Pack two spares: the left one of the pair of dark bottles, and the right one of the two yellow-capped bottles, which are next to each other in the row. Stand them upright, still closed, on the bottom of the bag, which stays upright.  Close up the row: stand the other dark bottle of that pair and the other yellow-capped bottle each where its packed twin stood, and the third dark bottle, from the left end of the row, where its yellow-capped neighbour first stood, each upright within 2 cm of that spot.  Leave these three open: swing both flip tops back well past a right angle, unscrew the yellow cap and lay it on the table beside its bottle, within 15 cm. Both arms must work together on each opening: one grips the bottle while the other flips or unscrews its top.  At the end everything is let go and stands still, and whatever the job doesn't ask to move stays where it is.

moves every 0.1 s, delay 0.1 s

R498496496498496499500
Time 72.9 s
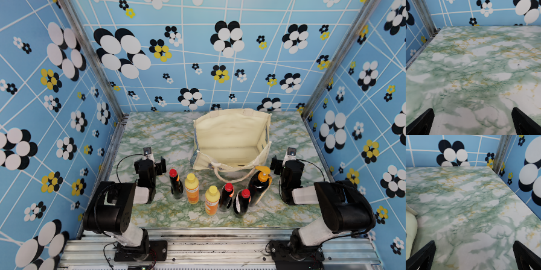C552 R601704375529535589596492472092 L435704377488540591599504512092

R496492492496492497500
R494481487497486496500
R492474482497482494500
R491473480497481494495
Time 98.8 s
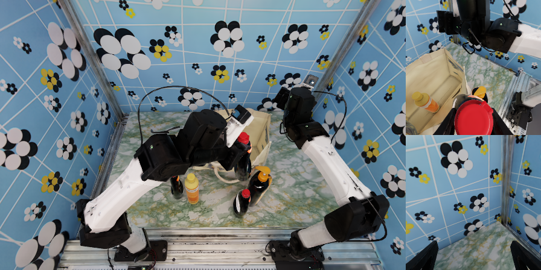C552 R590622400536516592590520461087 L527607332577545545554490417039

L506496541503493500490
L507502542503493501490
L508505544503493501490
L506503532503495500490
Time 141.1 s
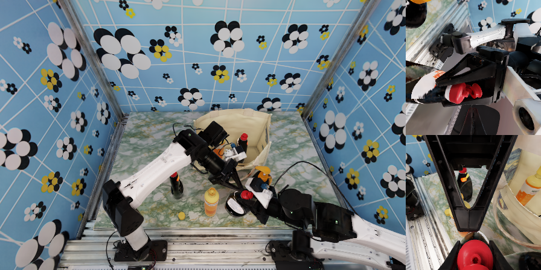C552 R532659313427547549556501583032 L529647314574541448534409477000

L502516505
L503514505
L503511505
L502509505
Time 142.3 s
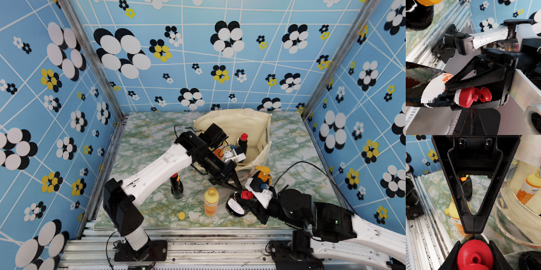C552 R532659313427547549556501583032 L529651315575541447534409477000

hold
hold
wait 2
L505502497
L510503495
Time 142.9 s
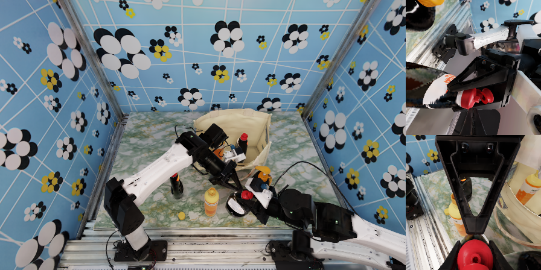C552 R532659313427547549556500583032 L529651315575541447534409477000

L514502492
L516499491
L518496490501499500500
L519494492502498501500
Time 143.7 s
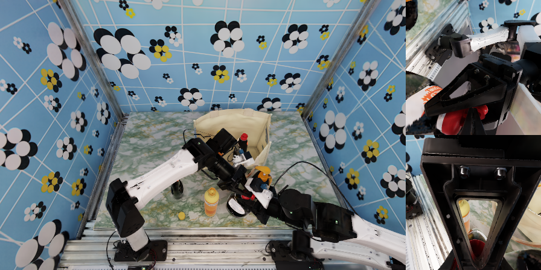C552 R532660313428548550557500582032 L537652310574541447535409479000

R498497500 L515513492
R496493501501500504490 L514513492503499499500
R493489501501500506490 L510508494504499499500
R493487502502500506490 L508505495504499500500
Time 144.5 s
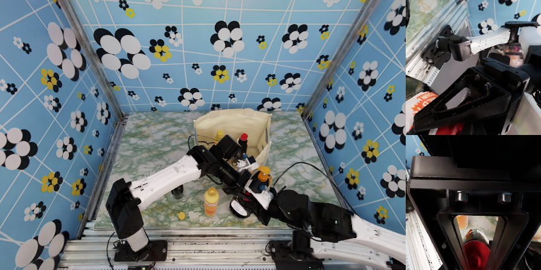C552 R534663313431553550558499582032 L541656309575539447533408480000

R491485501502498507490 L486474506502500502500
R495490500501499504490 L478474513
R500499498 L469479518
R503504498 L469485516
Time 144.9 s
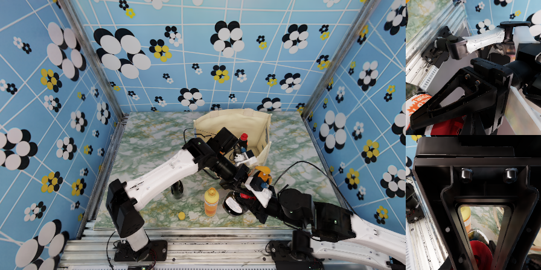C552 R531658313426545550557502582032 L537648312576540448533408478000

R504505499499500497490 L472493509503498507514
R504505499499500497490 L477499502506495511505
R504506499499500497490 L477503503510491516506
R503505498 L474502507514487518500
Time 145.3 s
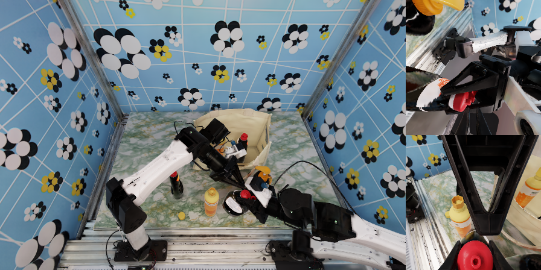C552 R531658313426546550557502582031 L530648317575545451540411478005

R502503499 L472496508516486517513
R502501500 L471492509517485516509
L471492510517484515513
L472494510517484515509
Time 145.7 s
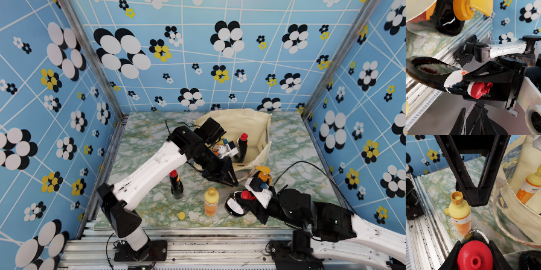C552 R532660313427548549557501582031 L523649319571562466556421473018

L471495511517483515513
L472495510517483515509
R499503505499504499490 L472496510517483515512
R497507511497509498490 L471496511517482514508
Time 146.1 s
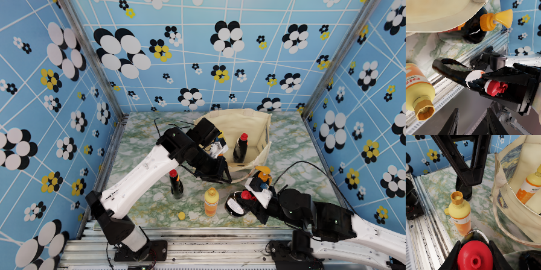C552 R532660313427548549557501582031 L516649322565575485570434472034

R495513519495516497490 L471496512517482514513
R494516526494522498490 L470497512517481513509
R492519528494524499490 L469500511517481513513
R490519528495524500490 L468502511517481513509
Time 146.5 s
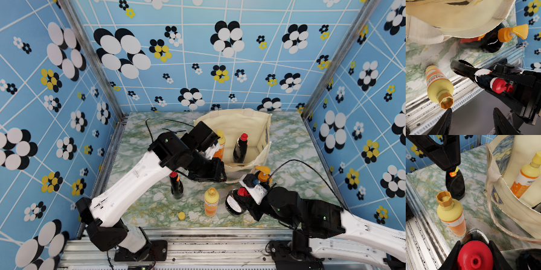C552 R530665317437554555566501575031 L510648324556583504580447473050

R489515528497523502490 L468502512518480513513
R488514528499523503490 L469501514519480512509
R490511528501520503490 L469502514520480511507
R492510528502517503490 L469501515520480510500
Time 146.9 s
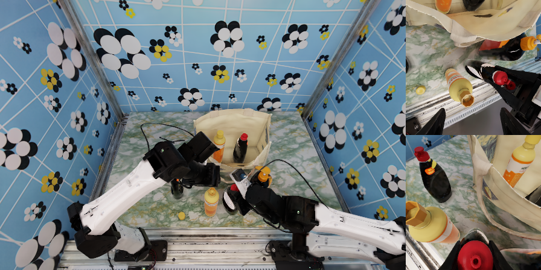C552 R526672324450560563579501561031 L503651324543588521590461479065

R499513521502513501490 L469500516521479509500
R505518515502510500490 L469498517522479508500
R508515510502508499490 L469499516523479508500
R509516507501507498490 L468499516524479507500
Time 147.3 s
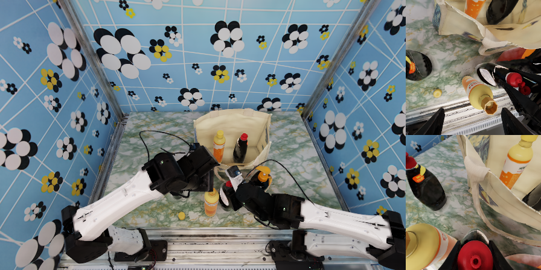C552 R523675329454558567583503555031 L496655325529587539596474487067

R510515506500506496490 L468499516524480506500
R510514506500506497490 L468499517525480506500
R510515505500506496490 L469499517525480505500
R510514505500505496490 L470499516526480505500
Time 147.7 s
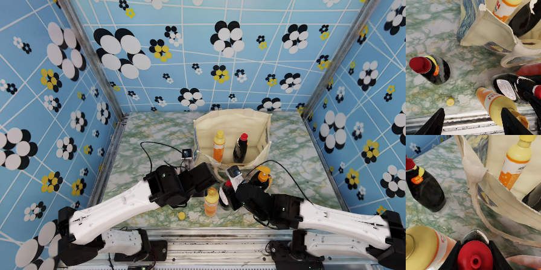C552 R523675329454557568584503554031 L488660326514582556599485497067

R509513504500505496490 L470500516526481505500
R507509502500503497490 L470499515526482504500
R504504501 L471499515527483504500
R502502500 L472498514527483503500
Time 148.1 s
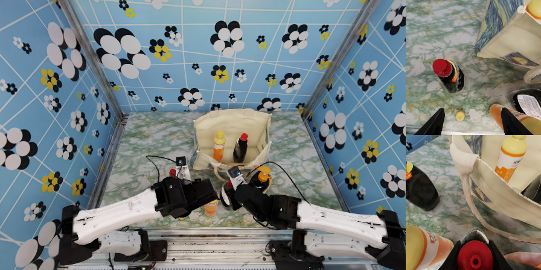C552 R525678330458559570586501551031 L481666328499572569599493509067

L474499514527484503500
L476497513526486502500
L481494512523489502500
L485493509519492502500
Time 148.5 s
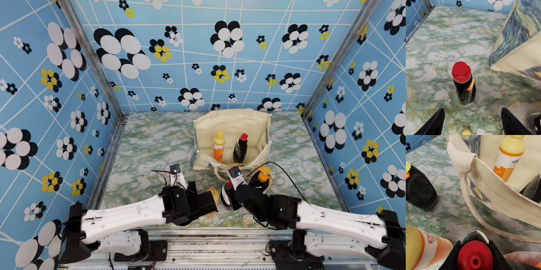C552 R525678330459558570586500550031 L475672329486559579598496521067

L489493508516495503500
L490494506513496504500
L491494505512497505500
L492493505511498505500
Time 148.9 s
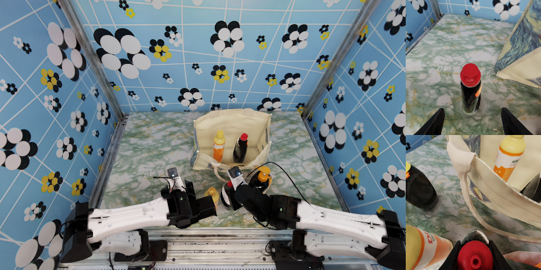C552 R525678330459559570586500550031 L472675330480553583596496526067

L491494504510499505500
L491494504510499505500
L492492504510499504500
L494490504509499504500
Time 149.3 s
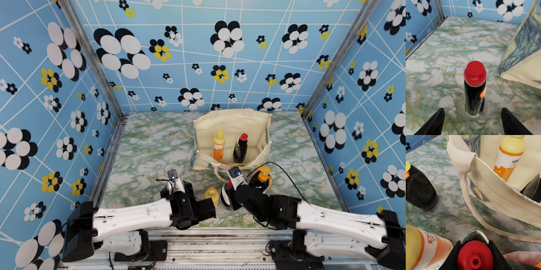C552 R525678330459559570586500550031 L470677330477550583596499528067

L496487504509500503500
L496487504508500503500
L496486503508500503500
L496487503508500503500
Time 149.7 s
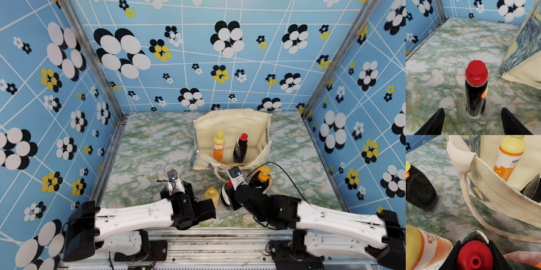C552 R525678330459559570586500550031 L470677330476549584596499528067

L496488503507501503500
L497490503505501503500
L497493502503500502500
L498495501
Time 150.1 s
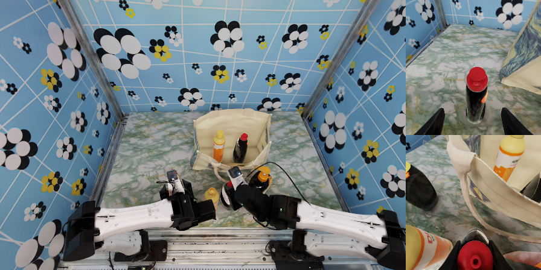C552 R525678330459559570586500550031 L470675331475544586596499528067

L499497500
hold
hold
hold
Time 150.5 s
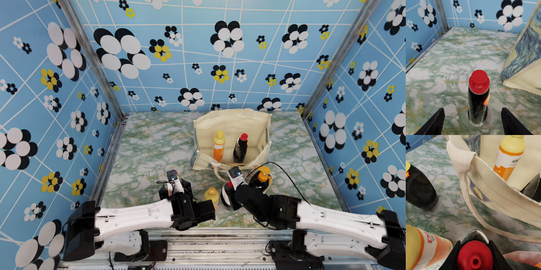C552 R525678330459559570586500550031 L469674331474543587596501528067

hold
L505501505501501497500
L508503510501502496500
L508505513500503497500
L505509515499503501500
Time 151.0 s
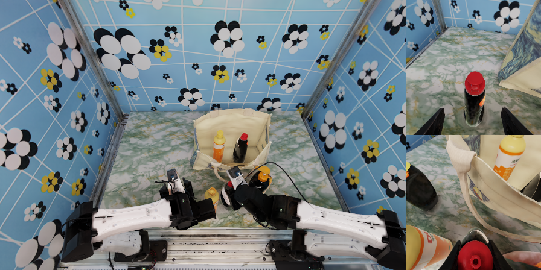C552 R525678330459559570586500550031 L470674332477543587596497527067

L503511516499503502500
L503512516499502502500
L502511516
L503511516
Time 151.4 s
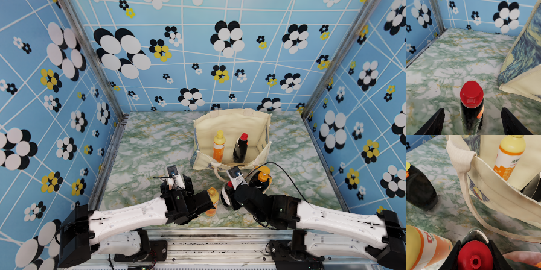C552 R525678330459559570586500550031 L470675337477542588596498526067

L502512516
L502512515499502498500
L502511514499502497500
L502510513499502496500
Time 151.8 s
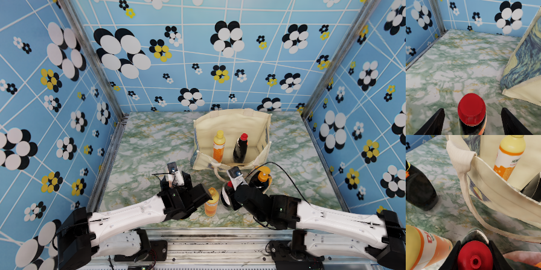C552 R525678330459559570586500550031 L468677341475541588596499527067

L502510511499502497500
L501511509499502497500
R500504500 L502510506498502498500
R500508500 L503508504498502498500
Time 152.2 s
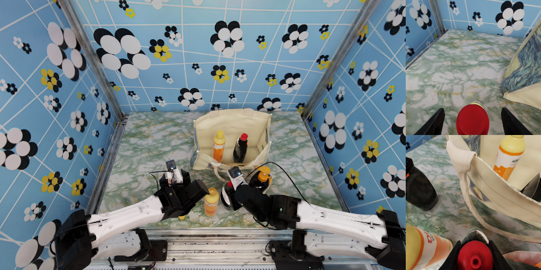C552 R525679330459559570586500550031 L467678344476541588596498528067

R500508500 L504506503499502498500
R498505501 L504506502499502498500
R496500501501500503529 L503506502499501498460
R497500501501500502529 L503506501499501498460
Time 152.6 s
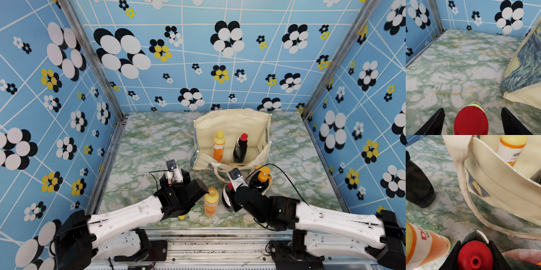C552 R526681330460559570586499550032 L468679344477541588596498527058

R498501501500500501525 L502504501499501498460
R502511498498499496500 L502503500499501499468
R504514497497499494500 L502503500499500499472
R505516496497499493500 L502503500499500499474
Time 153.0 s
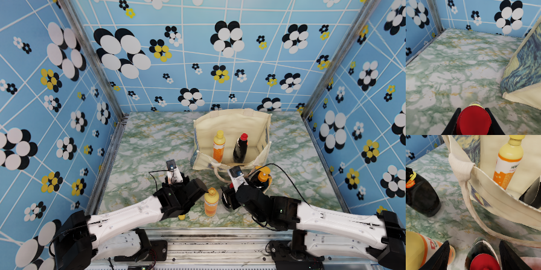C552 R524677331456554572587504550058 L468679345477541588596497526027

R505516496497499493500 L502503500499500499474
R505515497497499494500 L502503500499501499474
R511510490497500494500 L503494499498502501490
R516503484497501494500 L503484499497503502490
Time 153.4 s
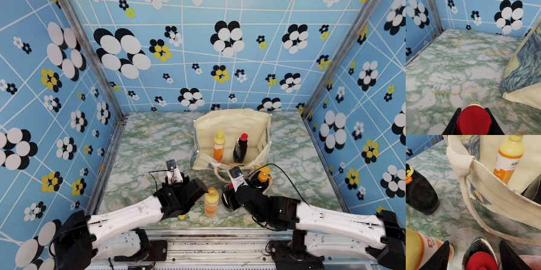C552 R525679331458556571587502550058 L468679345477541588596497526026

R521494479498503496500 L509475497496511503490
R523485477499504498500 L513467495497519503490
R522478476499504501500 L513463494500523502490
R519475475498503502500 L512460495504524501490
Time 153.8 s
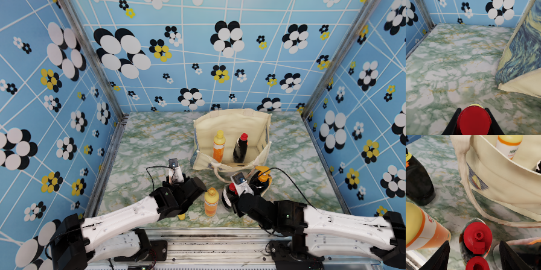C552 R530679324461560570586498551058 L470678343488549586599500514026

R513472471493499503493 L510463496506522501490
R509469469489495503493 L509467498508520500490
R506475476489495503500 L507470501508514499490
R499477482485494506487 L507469501509515497490
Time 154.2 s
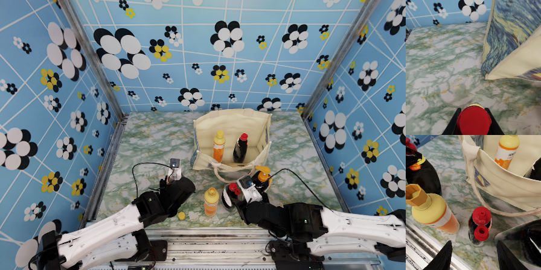C552 R532669316456562565584503554052 L473674340508553585599502489026

R492479487481493507487 L509466501510516495490
R484478491478492509484 L509464500511518493490
R480479494478492510490 L511462500511519493490
R479486494478490509486 L513461500511520492490
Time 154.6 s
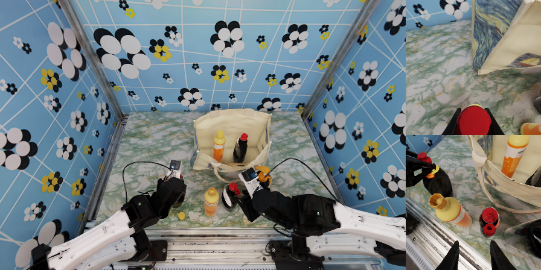C552 R530662314449568553582519555033 L474674338523555581596503471026

R478487493478488509491 L515461499511520492490
R477486495479487510487 L516461498512520491490
R475484495479486511491 L516461498512520491490
R474484496479486511489 L516461497513520490490
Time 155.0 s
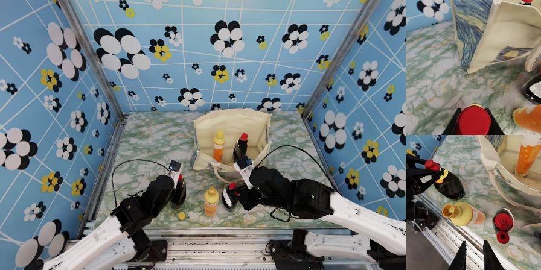C552 R525659317442573536577536552016 L476673335539556574589500454026

R474483497479486512493 L516460497513519490490
R474482499478485513490 L516459496513520490490
R474481499478485514494 L516458496514520490490
R473480500477485515500 L515458496514520491490
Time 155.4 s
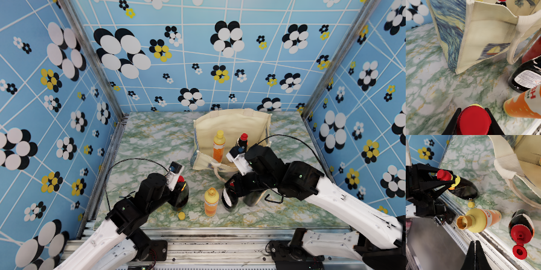C552 R518657321434573517570553547000 L478672333552555565579496439026

R473480500476484515500 L516457494515520491490
R474480501476484516500 L517457493515521491490
R474479502476485517500 L516455493516521490490
R475479501475485517500 L516454493517521490490
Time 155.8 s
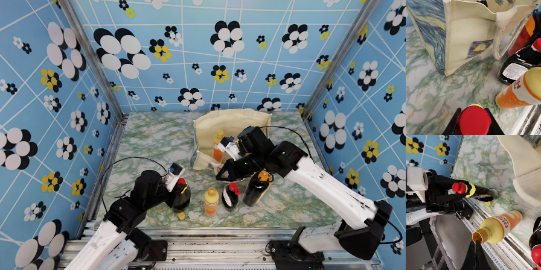C552 R511654327425566494560571538000 L479672331563555555569493428026

R475477502475485518500 L516453493518522490490
R474477504477486518500 L516453492518522490490
R476478503479488518500 L515453493518520490490
R479478501482490516500 L514454494518518490490
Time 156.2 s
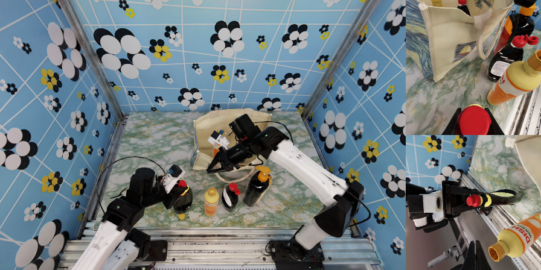C552 R503652332419552474547585525000 L481671328574551544556491418026

R482483497487492513500 L512455497517515491490
R484487495492494509500 L509455500517512491490
R487491494494496507500 L508456502516509492490
R488493495496497505500 L507456502516507493490
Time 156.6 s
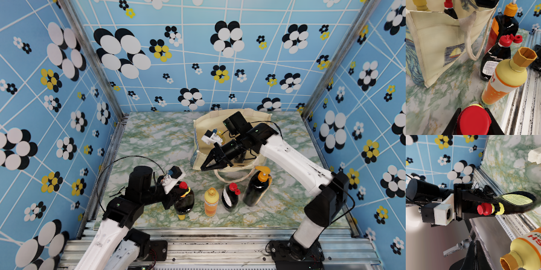C552 R498651333417542465539591516000 L482671326579549537547489413026

R487495494496496505500 L507456502516507493490
R487499493496496504500 L506457503515506493490
R487500494496496503500 L505463504514505493490
R489500494496497503500 L504475504510504495490
